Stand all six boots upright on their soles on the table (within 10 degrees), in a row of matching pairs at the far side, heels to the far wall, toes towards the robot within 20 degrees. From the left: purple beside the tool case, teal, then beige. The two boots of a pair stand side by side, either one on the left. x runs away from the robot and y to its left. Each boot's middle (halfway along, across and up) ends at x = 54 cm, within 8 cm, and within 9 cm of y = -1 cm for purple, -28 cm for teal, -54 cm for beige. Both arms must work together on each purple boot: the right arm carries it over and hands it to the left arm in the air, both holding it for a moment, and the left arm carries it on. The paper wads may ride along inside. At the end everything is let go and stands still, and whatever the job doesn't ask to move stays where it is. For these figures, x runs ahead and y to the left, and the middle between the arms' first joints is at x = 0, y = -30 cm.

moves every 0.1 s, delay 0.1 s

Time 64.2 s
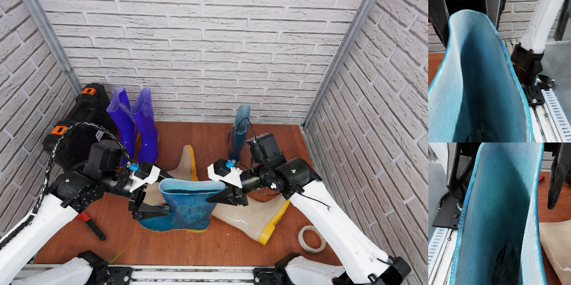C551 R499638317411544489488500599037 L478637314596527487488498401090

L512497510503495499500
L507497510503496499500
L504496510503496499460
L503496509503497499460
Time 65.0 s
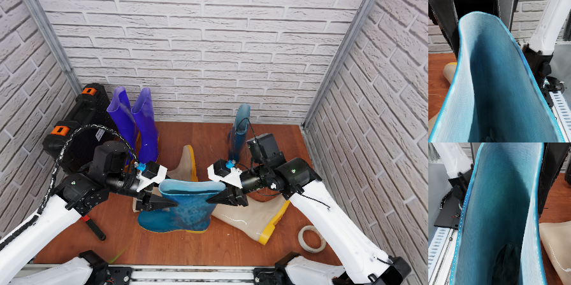C551 R499638316411544489488501599037 L481638316596527491491499400047

L502496503502499499460
L501496503
L501496503
R499500502501501500530 L501496503
R499500502501501500530 L501496503
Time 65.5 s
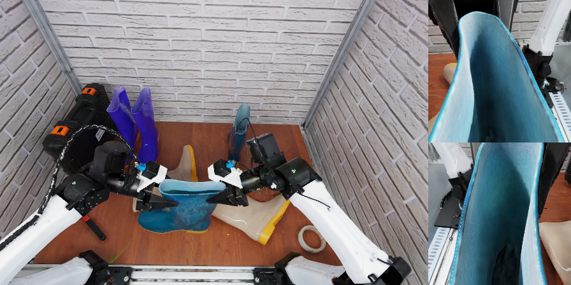C551 R499638316411544489488501599038 L481638316596527491491499400047

R500500502501501500526 L501496503
R503513500496503495500 L500491499503501497490
R504521500493503492500 L500488496504503496490
R504522500493503492500 L500488495504503496490
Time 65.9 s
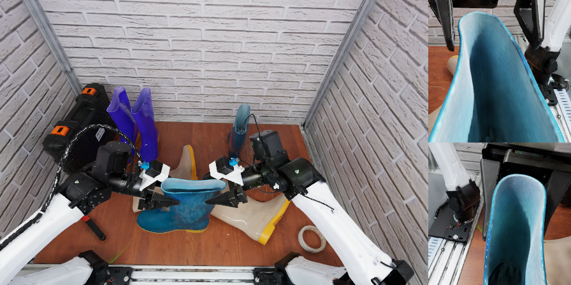C551 R498632317408538490486493599065 L482640318595530494494497400047

R511519502494503492500 L500488495504503496490
R518513505495503492500 L500488495504503496490
R526502507497503494500 L491490500503500498490
R530491507499502496500 L482494505503497500490
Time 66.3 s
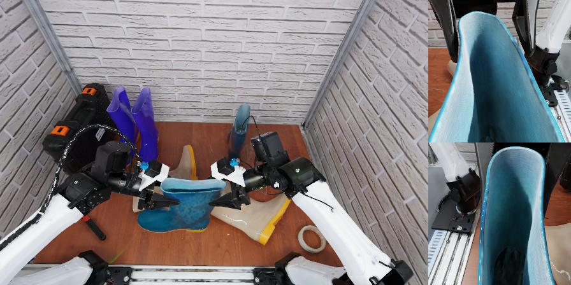C551 R501636318410543491490499599065 L482639317596528493494498400047

R532479504500505500500 L484490514502491502490
R531472500499507502500 L490486522502486504490
R525475497497507503500 L497485520501487504490
R519473503497511504500 L501480531500481504490
